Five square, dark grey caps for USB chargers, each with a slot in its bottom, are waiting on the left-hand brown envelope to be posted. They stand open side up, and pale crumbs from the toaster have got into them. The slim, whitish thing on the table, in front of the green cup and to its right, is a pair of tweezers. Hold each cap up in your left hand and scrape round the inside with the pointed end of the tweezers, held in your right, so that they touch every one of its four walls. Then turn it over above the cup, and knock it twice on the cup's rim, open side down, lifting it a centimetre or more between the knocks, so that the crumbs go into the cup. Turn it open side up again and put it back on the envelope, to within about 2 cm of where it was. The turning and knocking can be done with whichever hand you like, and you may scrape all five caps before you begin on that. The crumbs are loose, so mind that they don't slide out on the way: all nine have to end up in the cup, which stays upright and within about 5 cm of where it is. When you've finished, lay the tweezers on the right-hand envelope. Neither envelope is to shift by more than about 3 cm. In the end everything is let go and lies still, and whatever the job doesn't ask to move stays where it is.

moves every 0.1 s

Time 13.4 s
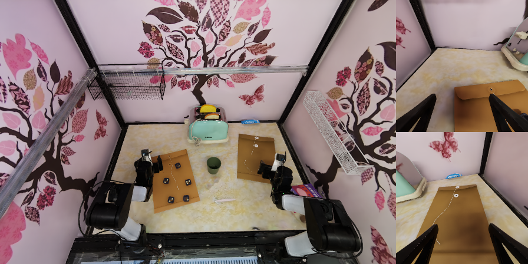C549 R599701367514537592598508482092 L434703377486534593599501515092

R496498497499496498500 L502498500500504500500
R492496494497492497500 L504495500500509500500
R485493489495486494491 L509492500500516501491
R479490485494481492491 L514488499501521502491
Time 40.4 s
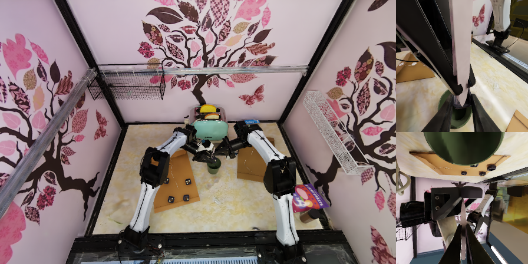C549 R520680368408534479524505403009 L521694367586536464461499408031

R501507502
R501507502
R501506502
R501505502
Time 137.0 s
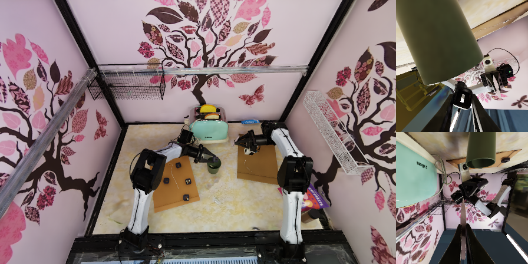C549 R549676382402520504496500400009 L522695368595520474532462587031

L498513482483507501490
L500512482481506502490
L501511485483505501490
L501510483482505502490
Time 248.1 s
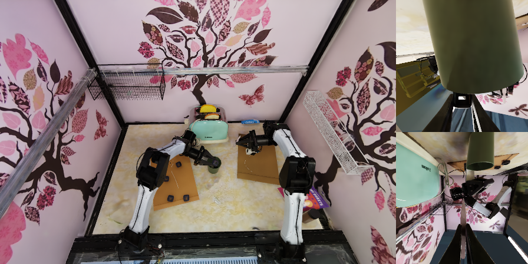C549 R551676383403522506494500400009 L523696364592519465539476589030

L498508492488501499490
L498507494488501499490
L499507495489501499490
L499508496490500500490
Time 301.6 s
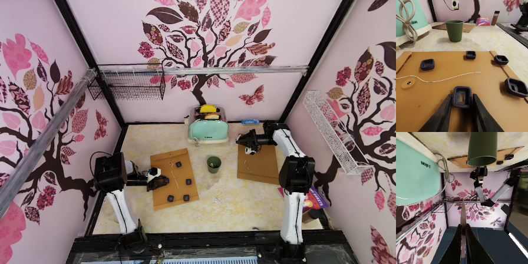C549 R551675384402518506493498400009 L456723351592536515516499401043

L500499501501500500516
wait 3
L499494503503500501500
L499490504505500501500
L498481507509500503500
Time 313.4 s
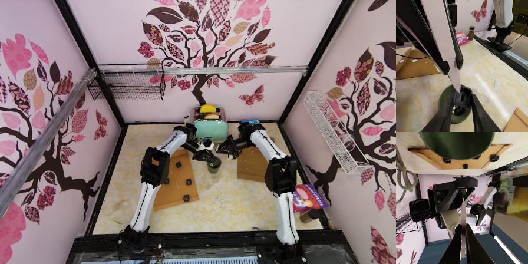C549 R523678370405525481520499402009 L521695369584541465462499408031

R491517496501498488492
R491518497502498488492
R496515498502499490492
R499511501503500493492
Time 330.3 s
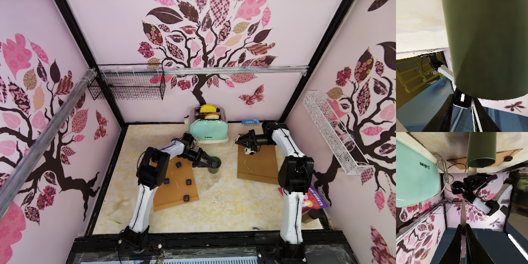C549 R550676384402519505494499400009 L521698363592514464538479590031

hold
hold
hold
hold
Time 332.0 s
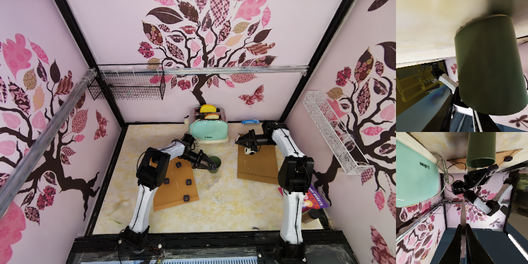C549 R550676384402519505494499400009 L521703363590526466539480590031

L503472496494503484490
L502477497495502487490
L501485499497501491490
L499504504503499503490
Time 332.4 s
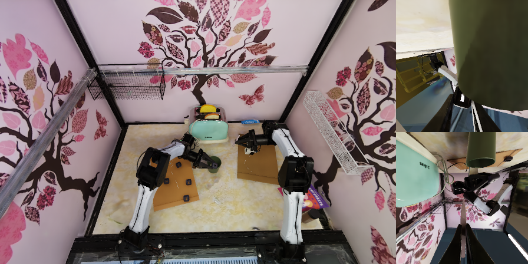C549 R550676384402519505494499400009 L521698362592514463539480590031

L497520507506498512490
L494529509509497518490
L493534511510496522490
L494526510509497517490
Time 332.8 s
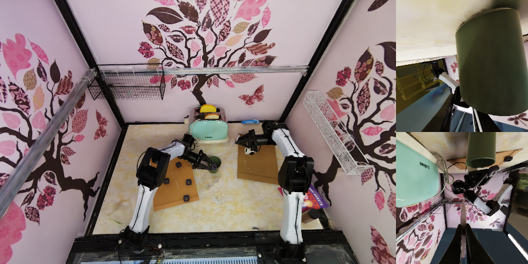C549 R550676384402519505494499400009 L520704362590526466539481590031

L495518509507498512490
L499500504502499502490
L502488500499501494490
L502482499497502490490
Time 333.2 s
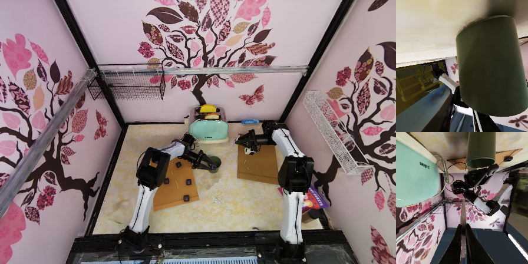C549 R550676384402519505494499400009 L520704362590526466539481590031

L503474497495502485490
L502479498496502488490
L501486500498501492490
L500491501500500496490
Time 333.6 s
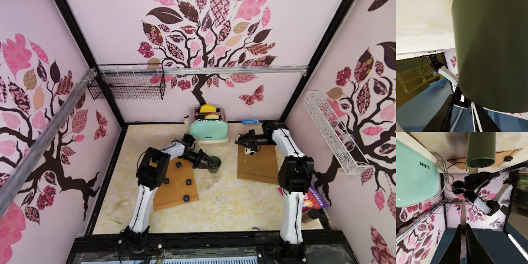C549 R550676384402519505494499400009 L521699362592515464539481590031

L500494502
L499495502
L499494501
L499495501
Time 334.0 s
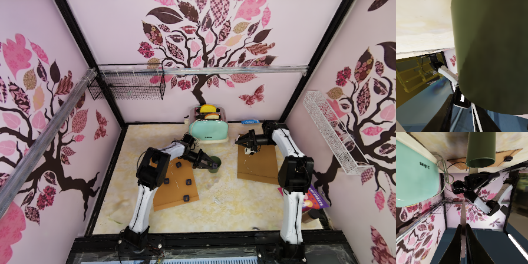C549 R550676384402519505494499400009 L521699362592514464539481590031

L500495501
L499496501
L499497501
hold
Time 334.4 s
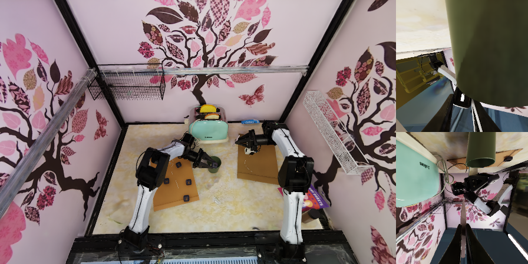C549 R550676384402519505494499400009 L521698362592514464538479590031

hold
hold
L494495491507502497490
L487488482514503495490
L481480473520503492490
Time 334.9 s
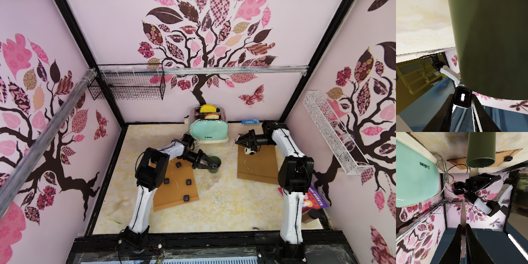C549 R550676384402519505494499400009 L521697360592514463539475588031

L477474468524503491490
L482481478540505484490
L489491490555508478490
L495502498565510474490
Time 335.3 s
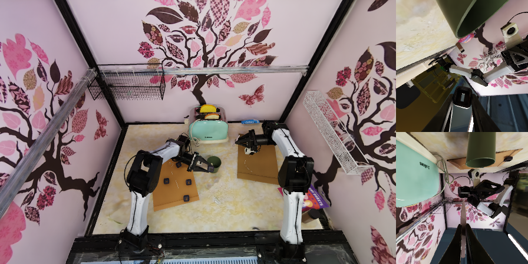C549 R550676384402519505494499400009 L515688352592514463536435566031

L497506500570510472490
L498507503574511471490
L499508504576511470490
L499508504577511469490
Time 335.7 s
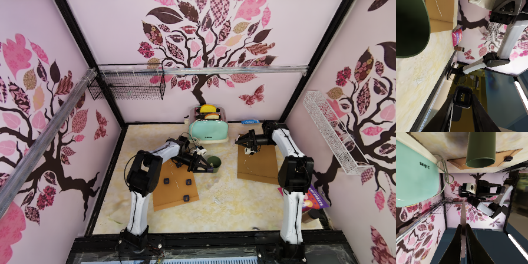C549 R550676384402519505494499400009 L515688351592513462516401503031

L499508505577511469490
L499508505577511469490
L499509506577510469490
L500510506577510469490
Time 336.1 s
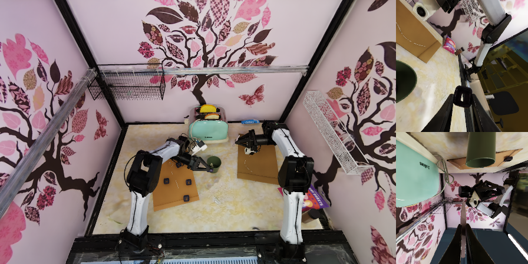C549 R550676384402519505494499400009 L515687350591514462488419442031

L499511506578510469490
L487504499560506480490
L474497493542500490490
L469492491527496498490
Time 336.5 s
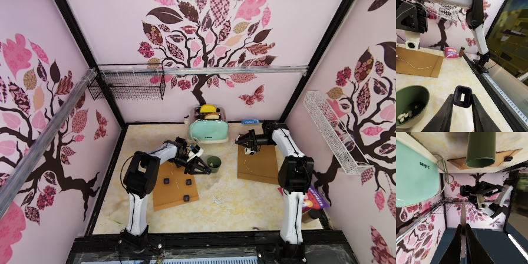C549 R550676384402519505494499400009 L510687348593514465470471409031

L465491491522494502490
L464499491519494505490
L461510488514494507490
L460518487512493509490
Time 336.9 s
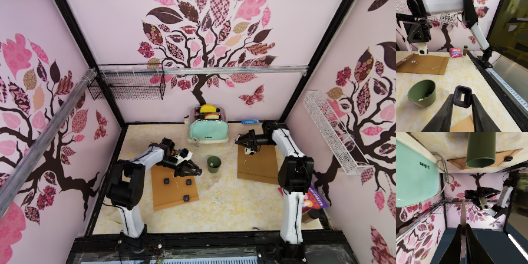C549 R550676384402519505494499400009 L499683345595520476478488403031

L459521485511494509490
L461522483510494509490
L462525484510495509490
L462529483510495509490
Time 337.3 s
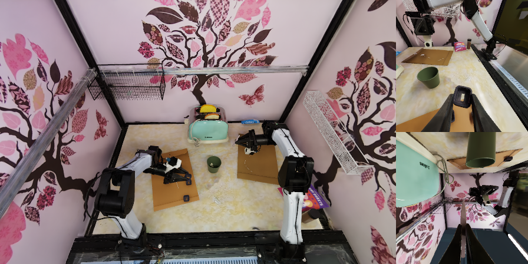C549 R550676384402519505494499400009 L486688340595527487488497401031

L463530484510495509490
L464532484510495509490
L466533484510495509490
L467534484510495509490
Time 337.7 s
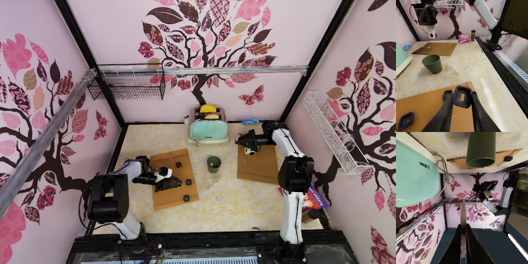C549 R550676384402519505494499400009 L475696335595533499497504400031

L470538487510494510490
L472541489510493511490
L475540491509493511490
L481536496512495510490
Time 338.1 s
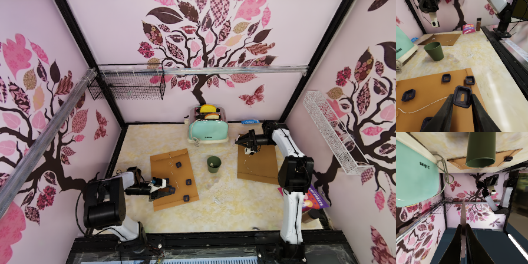C549 R550676384402519505494499400009 L467706330592538511507511401031

L487531501515497510490
L493530499507499507490
L495528498499500504490
L496527497492500502490
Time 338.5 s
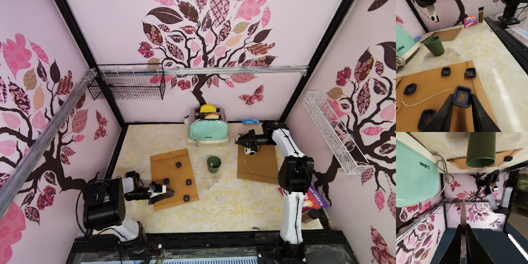C549 R550676384402519505494499400009 L466712329590540515508519402031

L498526494488500501490
L498519494491500501490
L498517493492500501490
L499516492491500501490
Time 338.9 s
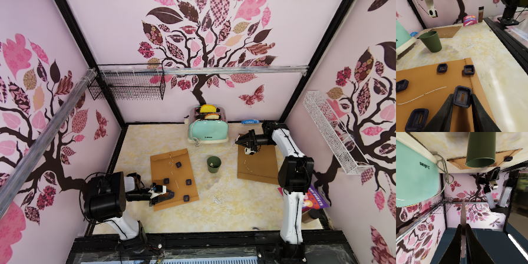C549 R550676384402519505494499400009 L466716329591540513509513401031

L499518491489500501490
L499517490489500500490
L499517490489501500490
L499516490489501500490
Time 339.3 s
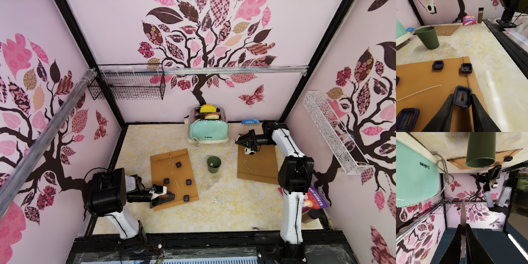C549 R550676384402519505494499400009 L466719327591539511509506401031

L499513492492501501490
L499509494494501502490
L498508495495501502490
L498508495495501502490
L498508495495501502490
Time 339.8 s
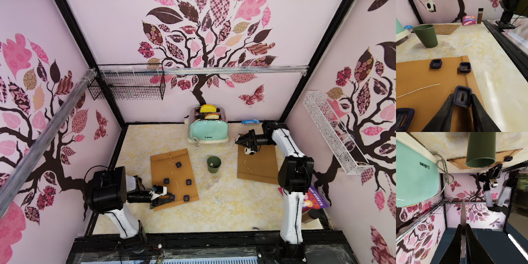C549 R550676384402519505494499400009 L466720327592539510509504401031

L498508495495501502490
L498507496495500502490
L499504497497500501490
L499502499
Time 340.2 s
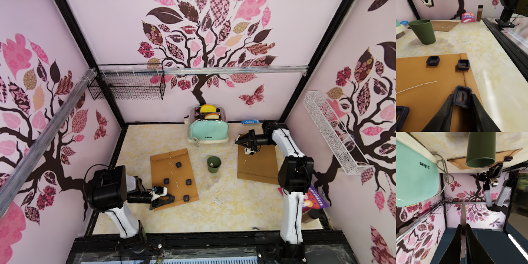C549 R550676384402519505494499400009 L466722326591541508509501400031

hold
hold
hold
hold
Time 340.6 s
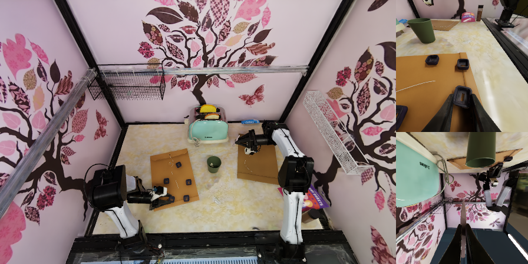C549 R550676384402519505494499400009 L465722326591541508509500400031

L500499500500500500522
L500499500500500500522
L500499500500500500515
hold
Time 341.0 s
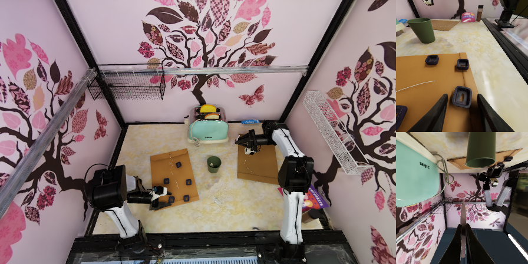C549 R550676384402519505494499400009 L465722325591541508509499400051

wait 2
L500495504504500501500
L499490507508500502500
L498481512515500504500
L497474515520501505500
L507474511514500503500
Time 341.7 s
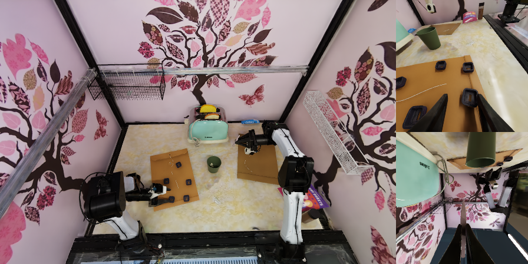C549 R550676384402519505494499400009 L465716329589543514509515401051

L517477505506500500500
L529484502499500498500
L535489502497499496500
L526493505497498496500
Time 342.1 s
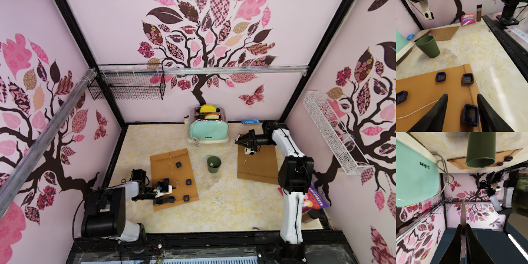C549 R550676384402519505494499400009 L473712328589544512505516401051

L523496509499497496500
L522497511500497497500
L523498508501498497500
L519499510503498497500
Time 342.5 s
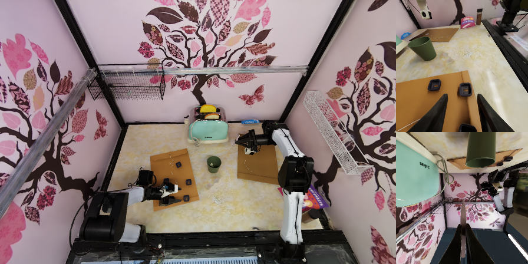C549 R550676384402519505494499400009 L479712328590542510507510401051

L514499512504497498500
L512500511504497498500
L511502509504498499500
L509501507504499499500
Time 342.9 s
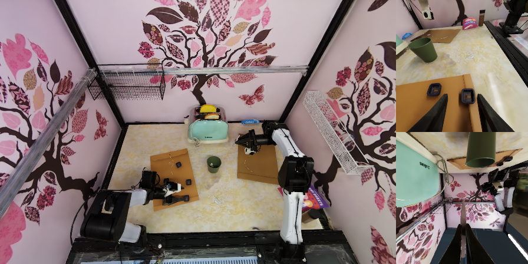C549 R550676384402519505494499400009 L483713329590541512509509401051

L508502507504499499500
L507503506504499499500
L507506504503500499500
L506503504504500499500
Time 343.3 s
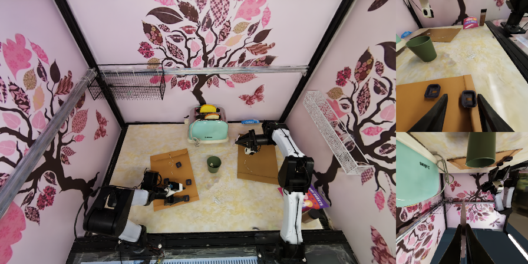C549 R550676384402519505494499400009 L484715330590541512510508401051

L505500504505500499500
L504497504505500499500
L503498503505500499500
L503498502505500499500
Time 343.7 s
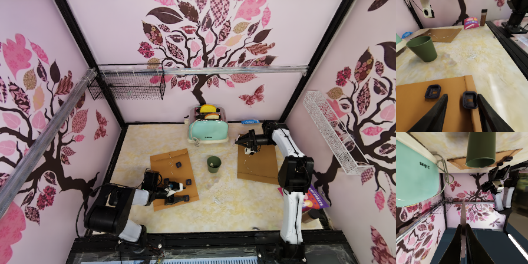C549 R550676384402519505494499400009 L485715330591540513510509401051

L503498502504500499500
L502498502504501500500
L501498503503500500500
L501499502
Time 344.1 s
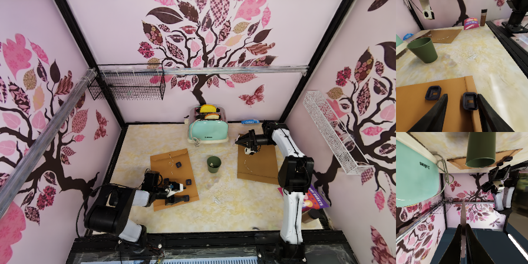C549 R550676384402519505494499400009 L485715330591540514510511401051

L501499502
hold
hold
hold
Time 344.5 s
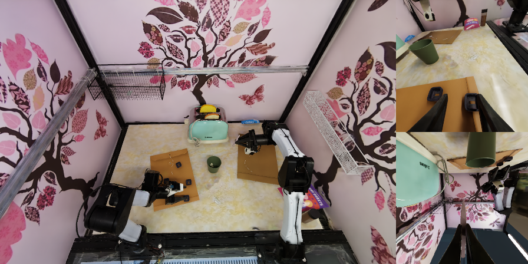C549 R550676384402519505494499400009 L485714331591539514510513401051

hold
L500506495497501500514
L500511493494502501514
L500514491493502501508
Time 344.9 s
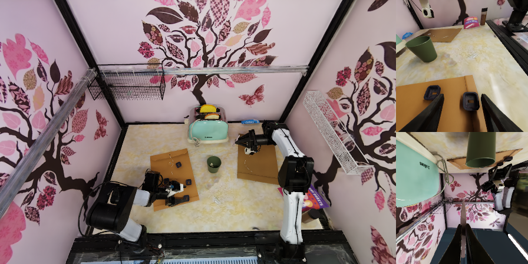C549 R550676384402519505494499400009 L485717330591541513510509401065

L500511491494502501500
L500508493496502500500
L500507493496502500500
L500508493495501500500
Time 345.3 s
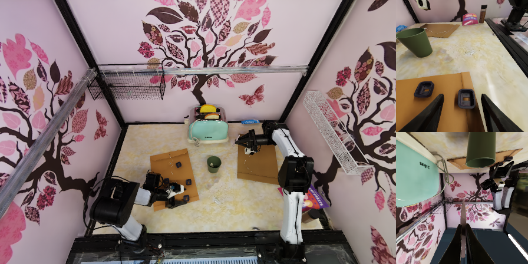C549 R550676384402519505494499400009 L485720328590542510509504401065

L500508493495501500500
L500507494496501500500
L500505495497501500500
L500502497
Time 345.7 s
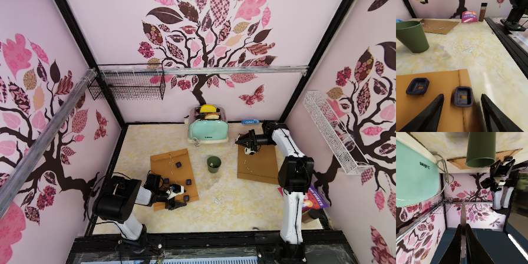C549 R550676384402519505494499400009 L485722327590543508509500400065

L500500497
L500500497
L500500497
L500500497
L500500497
L500500498
L500500498
